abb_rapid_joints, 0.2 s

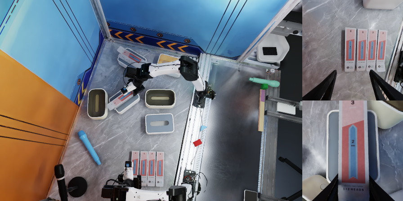R joints 7 116 89 -41 -19 -40, 459 -203 77, 32 35 -88, 76 -65 2, 48. L joints 9 109 97 -84 21 89, 335 300 141, -5 -36 -93, -98 -18 12, 75. Camera 250 190 1299, 6 -28 -96, -98 -20 0
T_ROB_R: MoveAbsJ [6.7,116.4,88.8,-41.0,-18.8,-39.6], vmax, fine, tool0;
T_ROB_R: g_MoveTo 47.8;
T_ROB_L: MoveAbsJ [9.1,109.4,96.8,-84.3,20.9,88.9], vmax, fine, tool0;
T_ROB_L: g_MoveTo 75.5;

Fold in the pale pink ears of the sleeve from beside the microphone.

T_ROB_R: MoveAbsJ [6.9,115.8,89.6,-42.2,-18.8,-39.5], vmax, fine, tool0;
T_ROB_R: g_MoveTo 38.5;
T_ROB_L: g_MoveTo 76.3;
